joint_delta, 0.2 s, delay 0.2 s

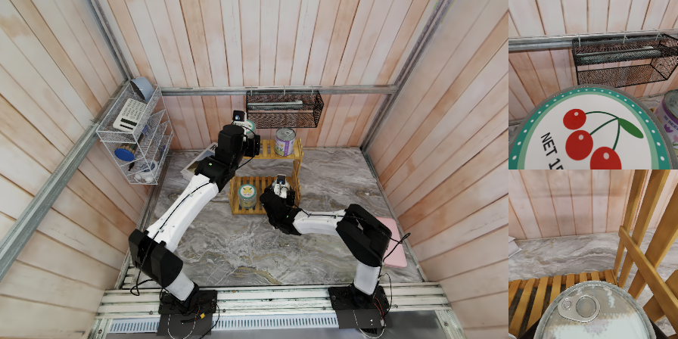R joints 50 108 59 17 57 26, 398 -54 131, 94 -20 -29, -19 -98 3, 73. L joints -30 93 96 -20 -17 -5, 457 92 383, 94 -22 -27, -22 -97 1, 82. Camera -114 67 890, 63 -1 -78, -2 -100 -1

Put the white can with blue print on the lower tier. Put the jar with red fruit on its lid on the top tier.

R468624507660481468471 L514582501576511514463
